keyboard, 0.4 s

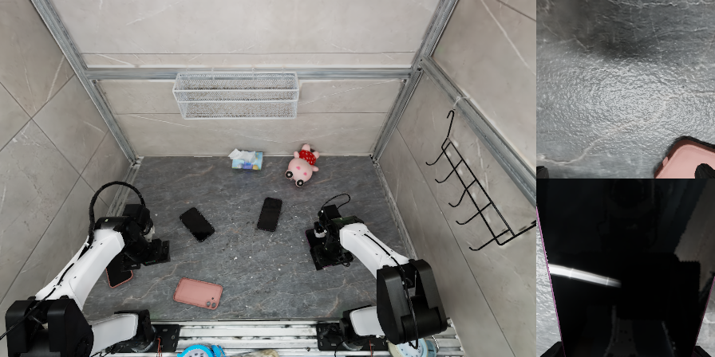R 203 843 329, 0 100 1, 97 0 25, 71. L -367 799 313, 2 100 4, 98 -3 22, 91. Camera 888, 0 77 64, 100 0 0

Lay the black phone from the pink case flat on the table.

R> f11 x16 L> a6 r4 w5 i1 e6 j2
